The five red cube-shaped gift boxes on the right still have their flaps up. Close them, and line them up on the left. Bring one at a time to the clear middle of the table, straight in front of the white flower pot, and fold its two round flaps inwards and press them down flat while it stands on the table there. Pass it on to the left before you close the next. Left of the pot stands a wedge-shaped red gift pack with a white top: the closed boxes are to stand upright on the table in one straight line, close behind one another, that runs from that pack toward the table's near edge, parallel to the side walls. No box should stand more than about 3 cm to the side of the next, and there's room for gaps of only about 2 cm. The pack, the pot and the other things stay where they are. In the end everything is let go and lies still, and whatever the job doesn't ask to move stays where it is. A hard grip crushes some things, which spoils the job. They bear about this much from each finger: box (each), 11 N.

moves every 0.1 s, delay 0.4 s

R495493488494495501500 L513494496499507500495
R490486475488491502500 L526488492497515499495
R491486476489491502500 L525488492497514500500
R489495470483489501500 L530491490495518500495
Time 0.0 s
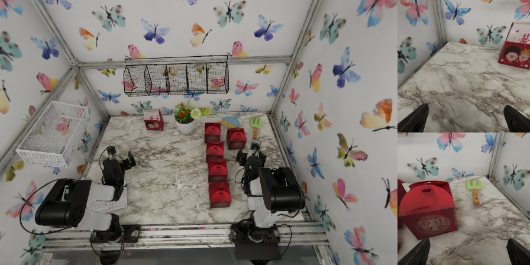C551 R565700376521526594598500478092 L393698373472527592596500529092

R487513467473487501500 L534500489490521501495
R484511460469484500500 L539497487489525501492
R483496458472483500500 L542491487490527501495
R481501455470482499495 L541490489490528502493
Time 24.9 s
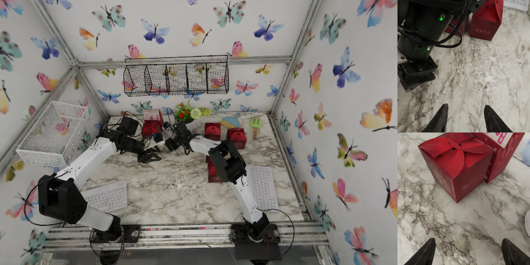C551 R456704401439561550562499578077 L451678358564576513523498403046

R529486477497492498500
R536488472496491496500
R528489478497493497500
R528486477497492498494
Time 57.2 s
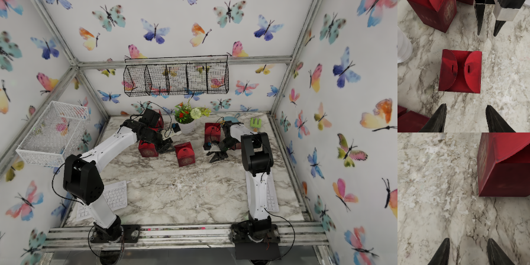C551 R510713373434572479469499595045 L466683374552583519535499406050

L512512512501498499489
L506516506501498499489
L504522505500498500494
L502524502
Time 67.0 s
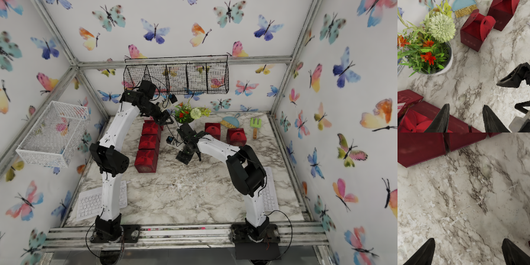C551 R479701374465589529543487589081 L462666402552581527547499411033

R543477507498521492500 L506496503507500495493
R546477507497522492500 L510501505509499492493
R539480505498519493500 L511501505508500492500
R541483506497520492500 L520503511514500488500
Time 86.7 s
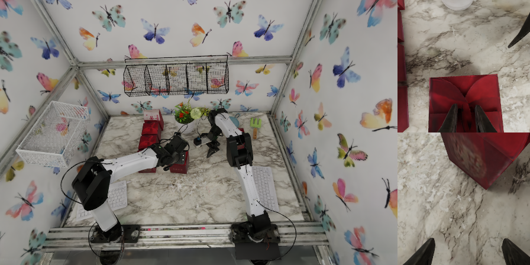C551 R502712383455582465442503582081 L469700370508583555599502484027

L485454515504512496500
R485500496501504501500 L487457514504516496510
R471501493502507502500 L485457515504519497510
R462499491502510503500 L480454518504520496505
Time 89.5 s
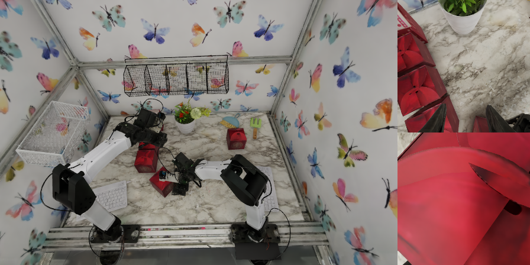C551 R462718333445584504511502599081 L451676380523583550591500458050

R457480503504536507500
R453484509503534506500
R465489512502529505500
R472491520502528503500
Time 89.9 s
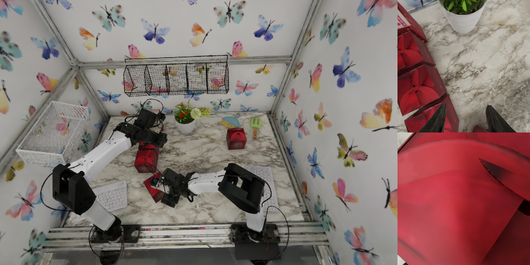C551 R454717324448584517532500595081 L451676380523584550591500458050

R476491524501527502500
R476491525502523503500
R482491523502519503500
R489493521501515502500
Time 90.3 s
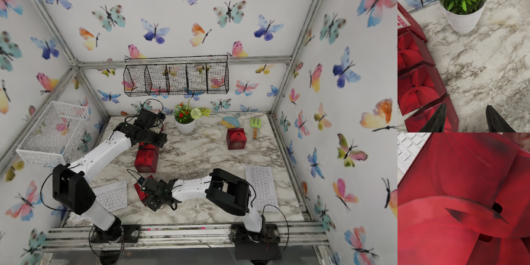C551 R441715325454583530554500584081 L451676380523584550591500458050

R490492521502512502500
R490491519502510502500
R494492517503508503500
R496491518503508503500
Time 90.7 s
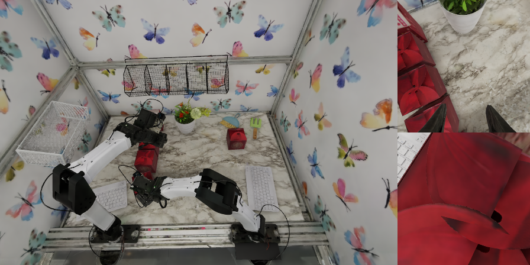C551 R434715330460584536568501574081 L451676380523584550591500458050

R496491519503507503500
R493491520503507503500
R493491520503507504500
R494491519503507504500
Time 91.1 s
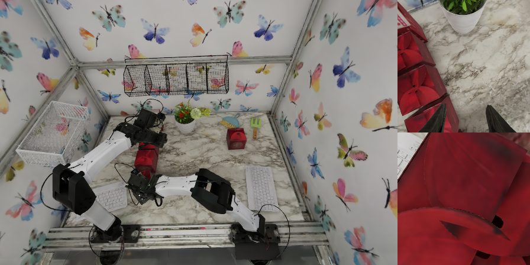C551 R432715332463586536571501571081 L451676380523584550591500458050

R495491516504506504500
R495491514504505504500
R495491512504505504500
R495491512504505504500
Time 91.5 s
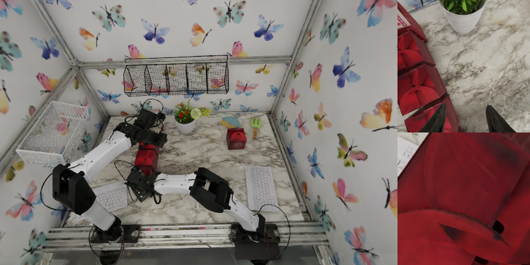C551 R431715335465586537573501569081 L451676380523584550591500458050

R495490512504505505500
R495490512504504505500
R495490511504504504500
R495491509503503504500
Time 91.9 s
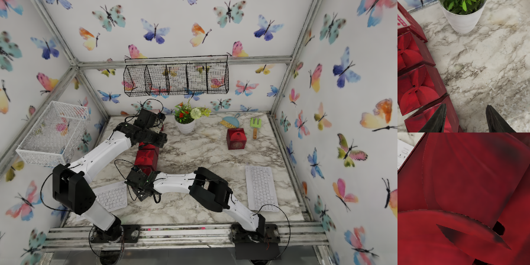C551 R431716335465586536573501568081 L451676380523584550591500458050

R495493505503502503500
R497496502
R498498500
R499499499
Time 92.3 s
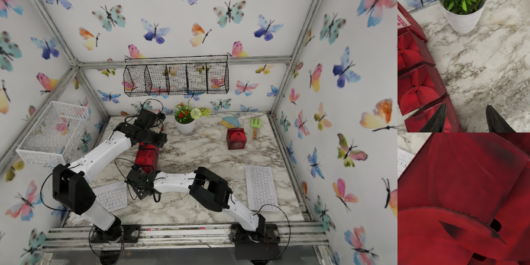C551 R431714338465585540575500566081 L451676380523584550591500458050

hold
R500500498
R500500498
R500500498
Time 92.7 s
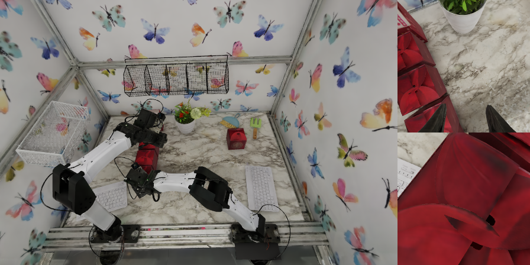C551 R430713339464583542576500565081 L451677380523584550591500458050

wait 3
R514497493
R527495486
R530493486500499500500
R531481493501499504500
R529474500502498506500
R537477502502498505500
R524482503501498504500
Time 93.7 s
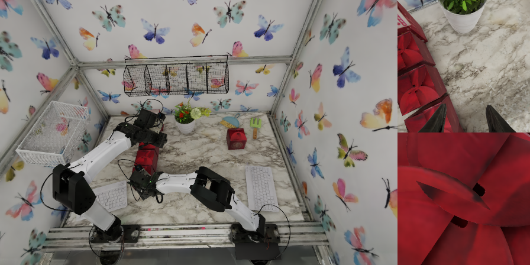C551 R438717336468586540576498565081 L451677380522584550591500458050

R525485506500498504500
R529487505500496503500
R541488504499496502500
R528487504500496502500
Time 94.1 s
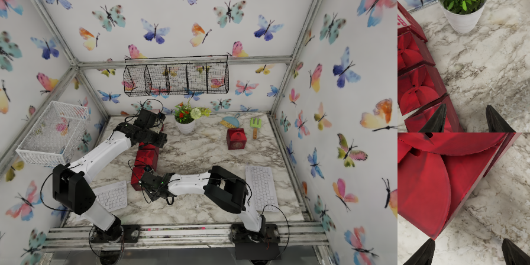C551 R449711336465583543576499565081 L451677380522584550591500458050

R525485505500496503500
R527487505500495502500
R540490505498495500500
R529490504499496501500
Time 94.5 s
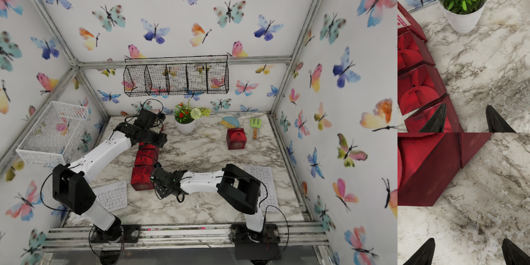C551 R460709338465584542576499565081 L451677380522584550591500458050

R528489503499495501500
R532493502498494500500
R541493505497494499500
R531493503498495499500
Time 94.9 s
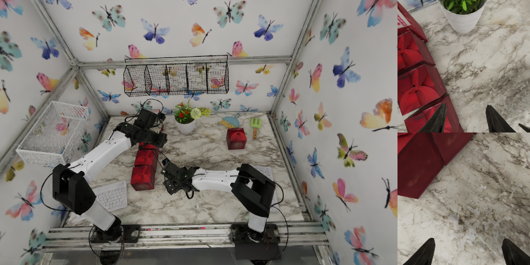C551 R470704342463582543576500565081 L451677380522584550591500458050

R529493502498494499500
R532496501497493498500
R541497503496494498500
R532497501497495498500
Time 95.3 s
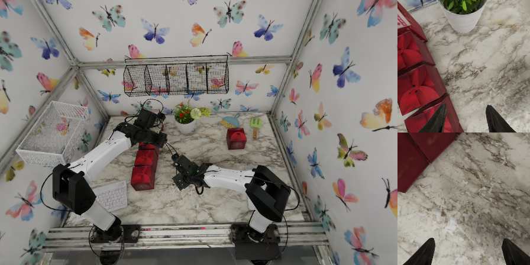C551 R480701346463582543576500565081 L451677380522584550591500458050

R529496499496493499500
R531497500496492499500
R539497503495493498500
R529498499496494499500
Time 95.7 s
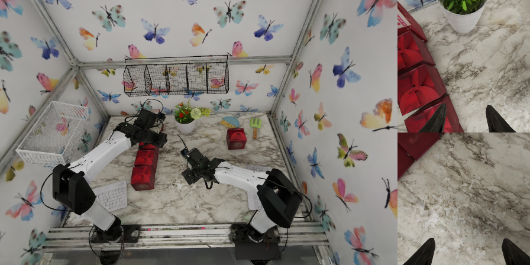C551 R491699350464583543576499565081 L451677380522584550591500458050

R526498498496492499500
R528498500496491499500
R536495505496492500500
R525494501497493501500
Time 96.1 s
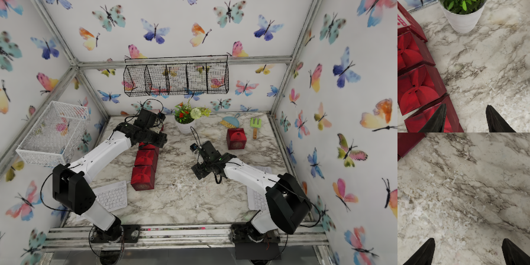C551 R502696354465584542576499566081 L451677380522584550591500458050

R521490502498491502500
R522487505499491502500
R530485511499492502500
R520489506499492502500
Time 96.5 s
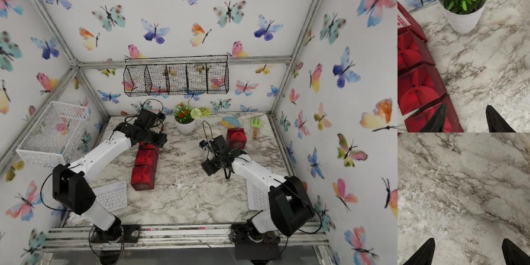C551 R514697358466586538574499567081 L451677380522584550591500458050

R518493504498491502500
R521497505497490502500
R529496511496491502500
R520496507497493503500
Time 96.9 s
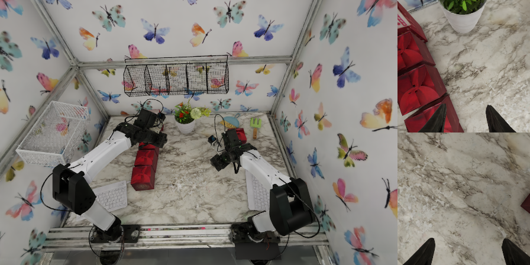C551 R523693363466585540574498567081 L451677380522584550591500458050

R516496506497491503500
R518496506497491504500
R526495513498491504500
R519496507498493504500
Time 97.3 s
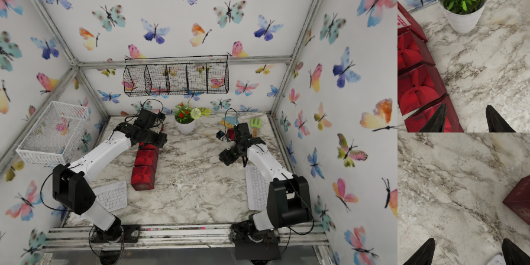C551 R533692368466586538572498569081 L451677380522584550591500458050

R516497506498492505500
R517497508498491505500
R524496515498492506500
R517498509498493505500
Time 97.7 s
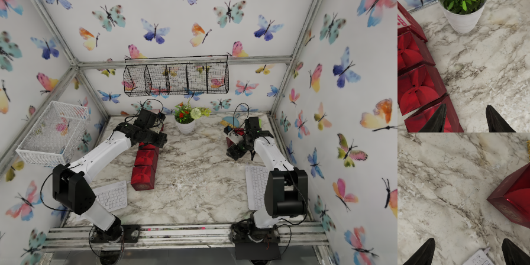C551 R543690374466586537571497571081 L451677380522584550591500458050

R514499508498492506500
R515498509498491506500
R519498515499492506500
R516499509498494506500
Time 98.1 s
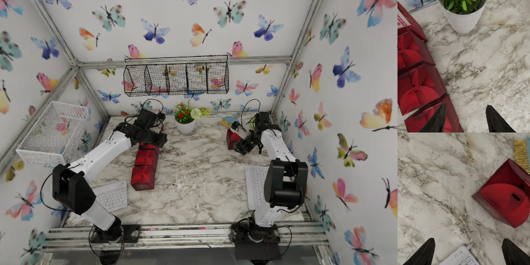C551 R552690380465586537569497573081 L451677380522584550591500458050

R509501505498494506500
R504500503497493507500
R505500505498494507500
R504501504497495506500
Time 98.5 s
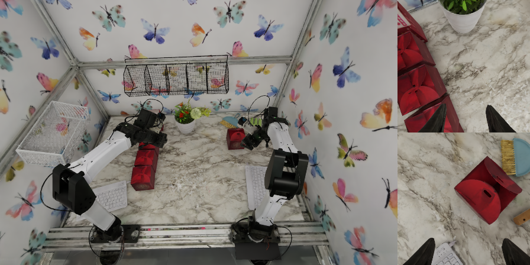C551 R561689387463586536566497575081 L451677380522584550591500458050

R502502501497495506500
R499501500497496506500
R499501499497496507500
R499501498497497507500
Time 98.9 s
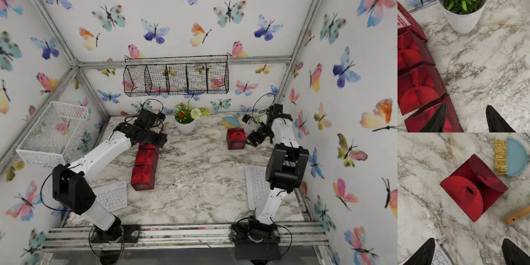C551 R565690391462586535564497577081 L451677380522584550591500458050

R499501499497497507500
R499501499498497507500
R496500497498497507500
R494501495497497507500
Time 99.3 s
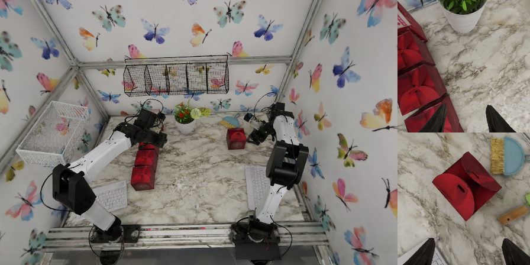C551 R567690393462586534562497578081 L451677380522584550591500458050

R493500494497497506500
R493500495498498506500
R493501494498498506500
R493501494498498506500
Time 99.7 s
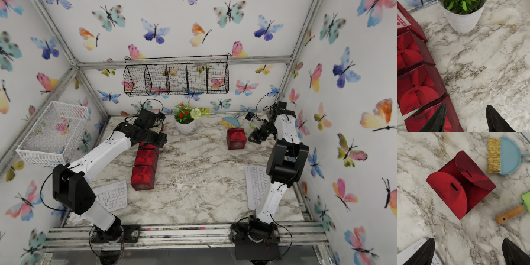C551 R569690394461586534562497579081 L451677380522584550591500458050

R493502494497498506500
R495502496498499505500
R497502498498500503500
hold
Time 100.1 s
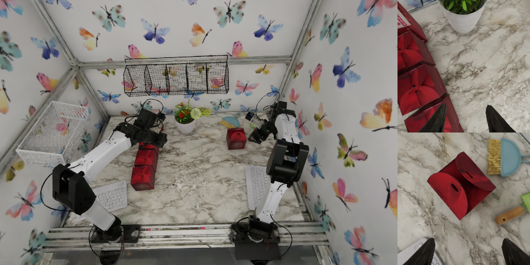C551 R568689394459585533561498579081 L451677380522584550591500458050

hold
hold
hold
hold
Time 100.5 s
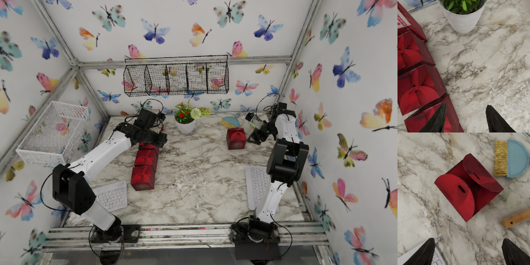C551 R567690393456584531560502580081 L451677380522584550591500458050

R502513505501496500500
R504528509502491501500
R504535510502489501500
R505540511503487501500
R504537513505487501500
R496526516506489501500
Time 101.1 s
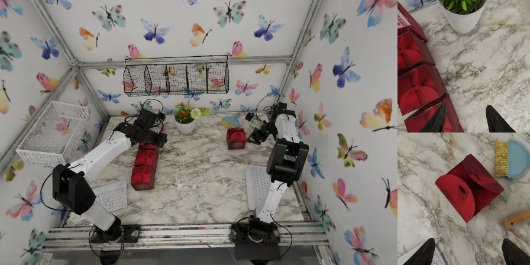C551 R567695394453584528557504582081 L451677380522584550591500458050

R489518517506492501500
R481508517505494500500
R476502518505496500500
R471502518504496500500
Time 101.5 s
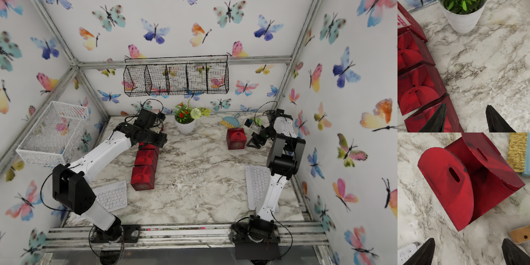C551 R568707397449583523549505587081 L451677380522584550591500458050

R471503518502497500500
R470504519501494500500
R468503521500490500500
R460502515500485500500
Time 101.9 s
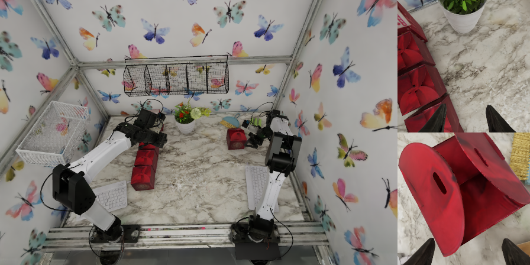C551 R563708401448582525545501589081 L451677380522584550591500458050

R453503507498481500500
R458503497497483500500
R457503492497482500500
R457504487497481500500
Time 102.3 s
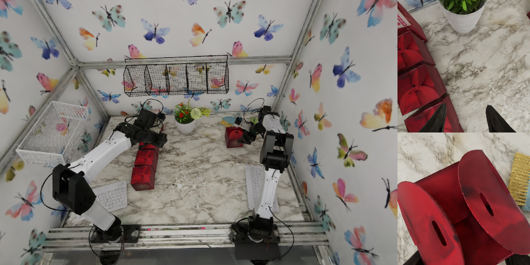C551 R555709409447581523537498593081 L451677380522584550591500458050

R462503488497483500500
R458504485497481500500
R456504482497481500500
R461503482497483500500
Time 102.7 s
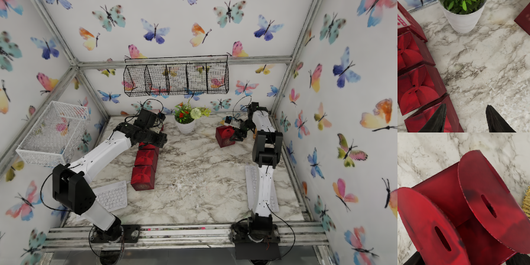C551 R542709410444582513520498598081 L451677380523584550591500458050

R460504479497482500500
R459503477497481500500
R464504479497483500500
R462504475497482499500
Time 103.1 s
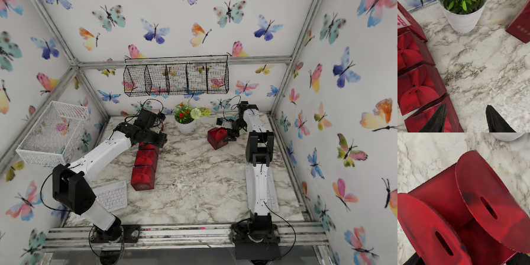C551 R528709408443582502501498600081 L451677380523584550591500458050

R461504472497481499500
R466504473497483499500
R466504471498482498500
R466505469498481498500
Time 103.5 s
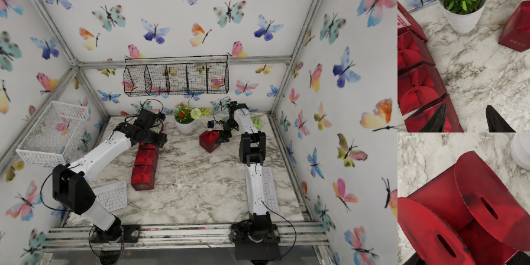C551 R518709404443582494486497599081 L451677380523584550591500458050

R471505472498483498500
R471505469498481497500
R471505466498480496500
R476506468498482496500
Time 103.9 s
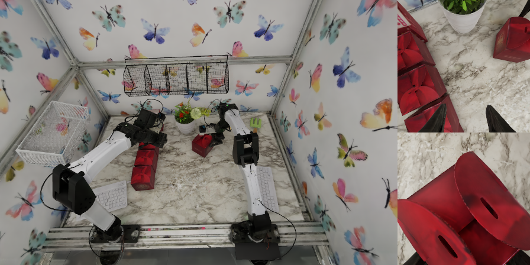C551 R507708398445582484469497595081 L451677380523584550591500458050

R477506464498481496500
R478506461499481495500
R486507468499485495500
R488504468499486495500
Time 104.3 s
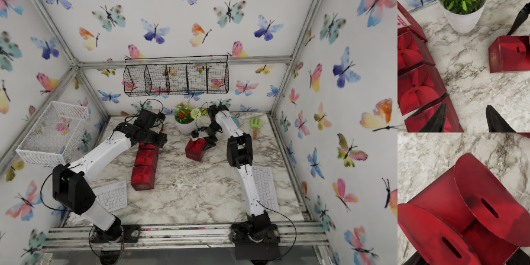C551 R496708390448582475452496588081 L451677380523584550591500458050

R489496472502487496500
R491493473503488496500
R491490475504488497500
R504487493505492498500
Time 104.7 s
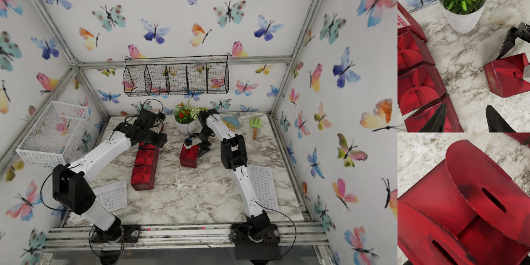C551 R488712380455582465438500579081 L451677380523584550591500458050

R518487510505495498500
R521487514504504497500
R522492510502513495500
R532503500494514496500 L511502491500498500500
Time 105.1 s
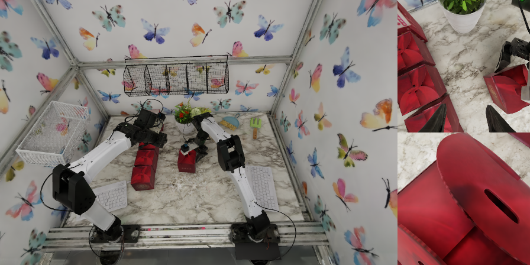C551 R485713374459582461431500573081 L451677380523584550591500458050

R537497501494513500500 L521504482501496500500
R538489507497511504500 L526506477501495500500
R540493500497510505500 L526507477501492500500
R536499491497507506500 L522507482502490500500
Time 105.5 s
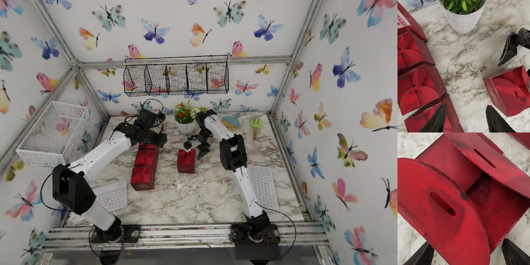C551 R491713377457583463437502578081 L451676379523584550591500459050

R532503485497505506500 L522507483502489500500
R519498490500502505500 L523509481502488500500
R508493496503500504500 L523508482502488500500
R499488499504498503500 L520511484501488500500
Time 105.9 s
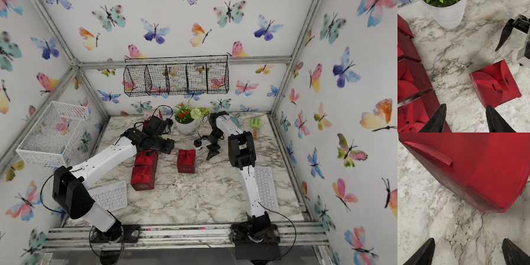C551 R506715378450579464449507585081 L462678370522584550591500459050

R497487497503498502500 L510511492500490501500
R497487495502498501500 L507514495500491502500
R498488495 L507515496500492503500
R498489495 L508515495499493504500
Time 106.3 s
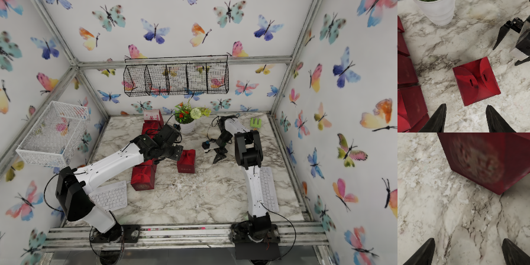C551 R511717377446577464451506587081 L472678362521582553593499464050

R499494495 L509514494499494504500
R499499496 L506512497499494504500
R499502496 L505508499500495503500
R499502496 L505506500501495503500
